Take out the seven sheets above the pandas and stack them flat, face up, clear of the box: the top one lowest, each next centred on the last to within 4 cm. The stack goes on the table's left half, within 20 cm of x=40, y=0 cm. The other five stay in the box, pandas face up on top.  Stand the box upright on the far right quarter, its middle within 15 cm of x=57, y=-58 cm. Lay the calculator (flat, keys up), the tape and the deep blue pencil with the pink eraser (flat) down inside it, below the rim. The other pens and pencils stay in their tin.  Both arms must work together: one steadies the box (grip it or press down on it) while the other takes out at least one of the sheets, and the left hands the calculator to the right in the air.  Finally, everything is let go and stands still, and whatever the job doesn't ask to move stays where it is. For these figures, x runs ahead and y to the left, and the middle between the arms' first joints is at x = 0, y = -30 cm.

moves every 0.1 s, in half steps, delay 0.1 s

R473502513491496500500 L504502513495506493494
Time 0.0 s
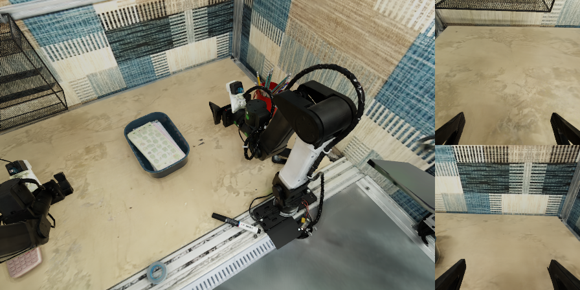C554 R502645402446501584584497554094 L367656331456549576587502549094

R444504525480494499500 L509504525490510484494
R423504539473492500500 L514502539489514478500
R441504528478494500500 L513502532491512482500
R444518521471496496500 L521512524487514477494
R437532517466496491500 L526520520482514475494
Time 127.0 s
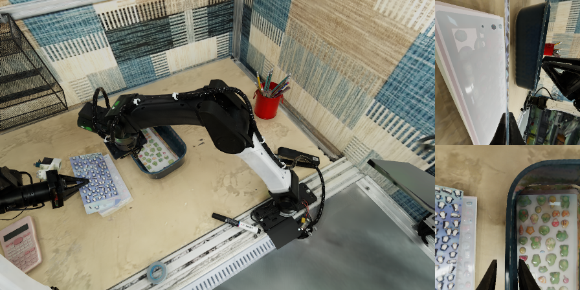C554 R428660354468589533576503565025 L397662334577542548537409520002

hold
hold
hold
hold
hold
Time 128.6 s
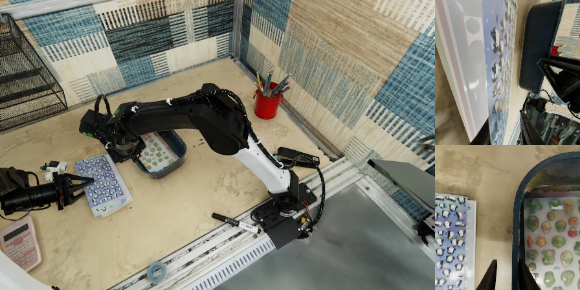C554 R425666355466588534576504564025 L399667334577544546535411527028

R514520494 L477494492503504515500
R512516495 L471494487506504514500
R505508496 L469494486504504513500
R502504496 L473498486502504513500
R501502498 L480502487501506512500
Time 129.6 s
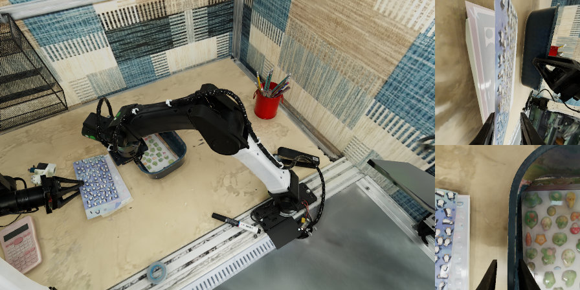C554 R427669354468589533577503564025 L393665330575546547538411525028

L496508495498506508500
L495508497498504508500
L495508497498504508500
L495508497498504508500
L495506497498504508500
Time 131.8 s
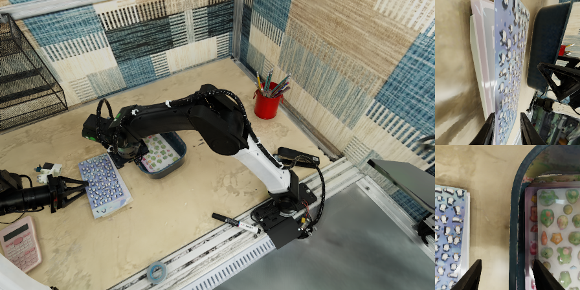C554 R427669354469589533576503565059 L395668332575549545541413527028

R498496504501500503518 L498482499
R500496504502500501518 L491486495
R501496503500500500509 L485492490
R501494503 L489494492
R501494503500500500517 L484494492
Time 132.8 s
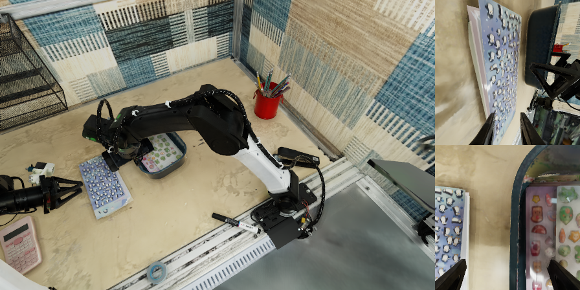C554 R427670354468589533576503565093 L392664330574549547543413524028

R499494502 L495512493
R499494502 L497512494
R497494501 L496512495
R496494503 L496512495
R496494500 L496510495
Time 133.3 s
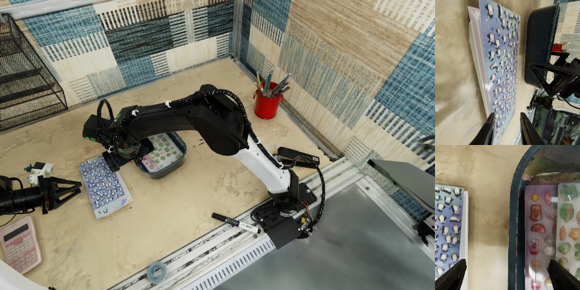C554 R427670354469589533576502565093 L391664330574549546543413524028

R497496501 L497506496
hold
hold
hold
hold
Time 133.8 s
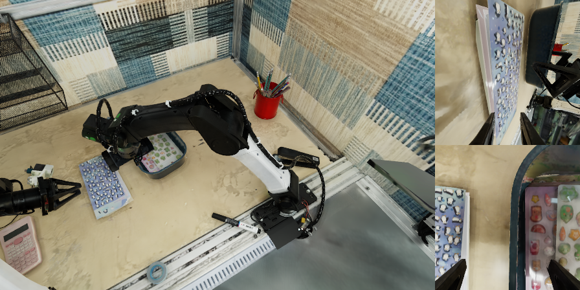C554 R427669354469589533576503565093 L391665329575548546541412525028

hold
R498468499499500502486
R498438499499500502486
R498440499499500502493
R503428499499500502484
R511426497499500497484
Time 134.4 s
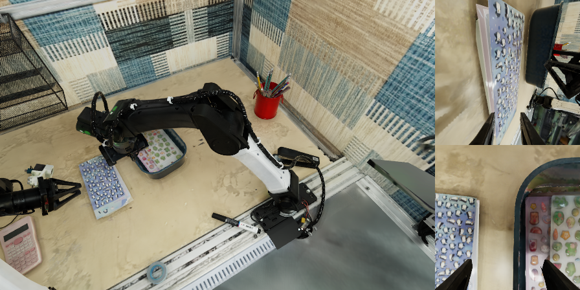C554 R425661354467588534576504565073 L391665329575548546541412525028

R533434510497500496477 L506472505497498505500
R552446525496500500485 L512444511493498510500
R575466534495500497492 L519416516490496515500
R563484531495500497500 L516418517494496515500
R557498530493498501486 L522416523494496515500
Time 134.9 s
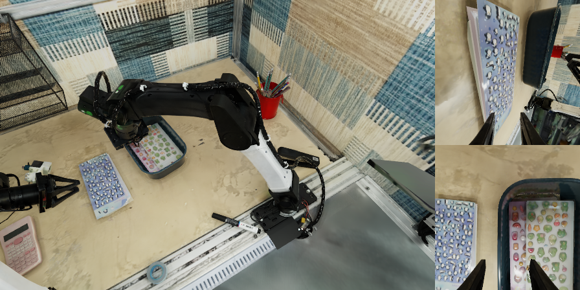C554 R434649361466588534578505563050 L392657331572553545545415528028

R558512528491496504486 L526424523489494512500
R566516530490494506492 L536420526486492513500
R544504523491494509500 L527432521491494513500
R538496531493494514500 L536444530493492514500
R541498530493492514500 L546464542490490515500
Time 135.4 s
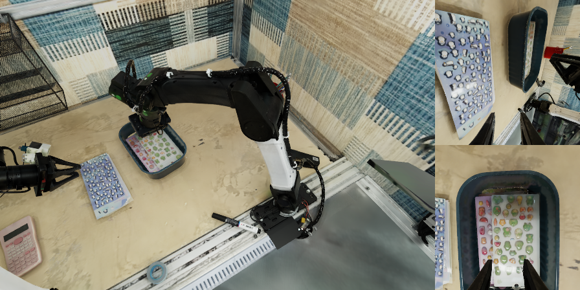C554 R446649369466588531578509562036 L397645335567560543550420533028

R556508531491492513500 L562470555489490517500
R538506522492492511500 L545470548496492516500
R529520522494492511500 L537474555501488516506
R525536517494492511500 L537480562502488517506
R531554514493490510500 L548482572504488518500
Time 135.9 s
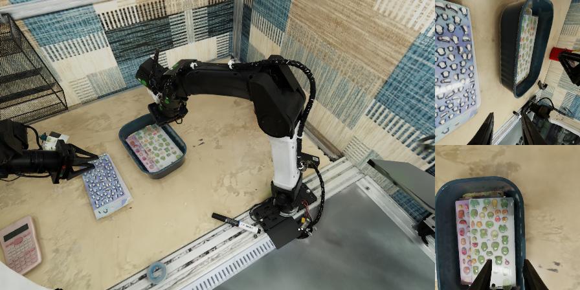C554 R457651375461588529577514562036 L409645342563568537553427543033

R522542509494492508500 L544478563508492515500
R505548507497494510500 L540484566510490512500
R488560498499494511500 L539494568510490507500
R483578489500494509500 L546500576508492506500
R483568489499494506500 L544500568509494505500
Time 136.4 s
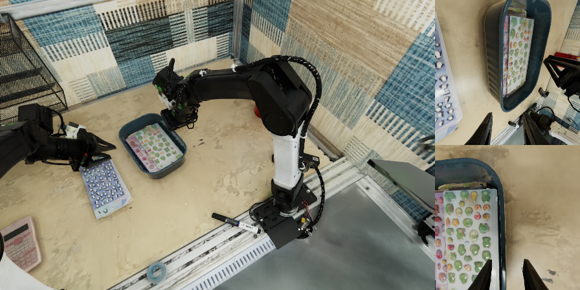C554 R462661378460588527577516562036 L419645349560571537556430544033

R481548493499496506500 L536502561511494506500
R484534492497496505500 L526502554512492504500
R488528489496496503500 L527502552512494504500
R491528486496496500500 L526500550512494504500
R495530484494496499500 L522496545513496505500
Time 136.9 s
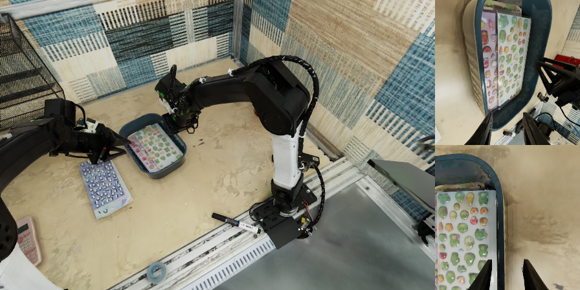C554 R460664379457586529576517562036 L427650357559572536556431546033

R496530482492496498500 L516492542513496505500
R497528485492496498500 L513490540513496505500
R499520488495496497500 L514492539513496505500
R498508495 L516492535512498502500
L517492536512498502500
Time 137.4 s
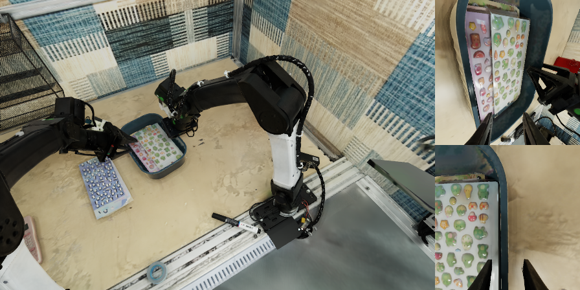C554 R460668377458587525575518563036 L430651359559572537556431546033

L512490533512498502500
L509486530512498504500
L507484526513498505500
L505484525513498505500
L506486523512498502500
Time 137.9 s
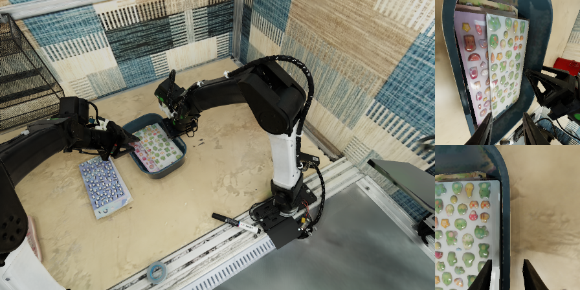C554 R460668376458587525575518564036 L431652361559572537556431546033

L504486522512498502500
L504486518510498503500
L502490513508500502500
L501492507
L498492504
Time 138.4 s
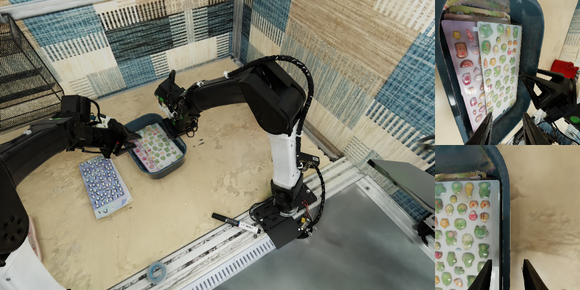C554 R460668376458587525575518564036 L432651363558571540557430543033

L499494502
L500496500
L500496500
L498496499
L498496499
L500496500
L500496500
L500496500
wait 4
L506510501497500501512
L513522505495498504512
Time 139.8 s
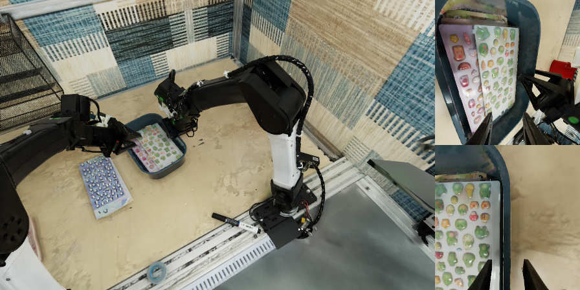C554 R460668377458587525575518564036 L432650364557571541557429542036

L513522505495500504506
R502508501 L514530507495498504509
R502514501 L511536510495498504509
R503518499 L511542510494496503505
R502518501 L511544508492498503500
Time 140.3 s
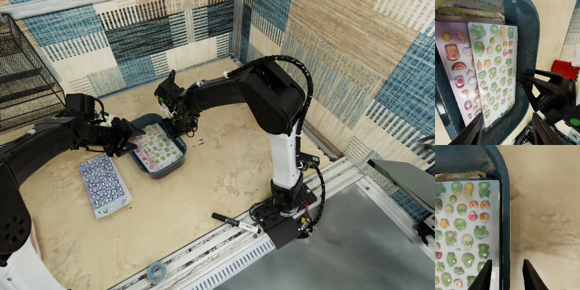C554 R460669377458587525575518564036 L434651365556572541559431542054

R504522500 L508536506493498501500
R507526499 L504530505495498502500
R508532497 L502522505
R510532498 L502520505
R508526497 L503520504
